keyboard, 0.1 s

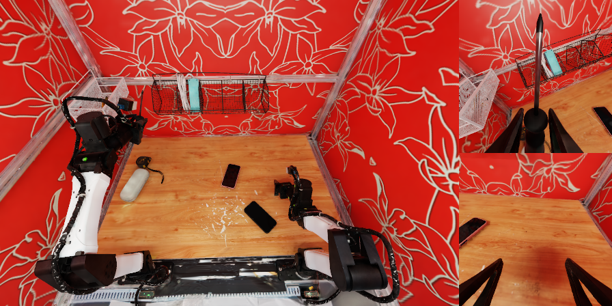R 265 768 482, -7 44 90, 99 -4 10, 93. L -321 434 530, 20 18 96, 92 29 -25, 37. Camera 866, 0 76 65, 100 0 0

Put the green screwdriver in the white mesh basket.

R> a3 f1 s7 k2 q2 l1 L> a9 r8 w3 i2 q2 l2 x37
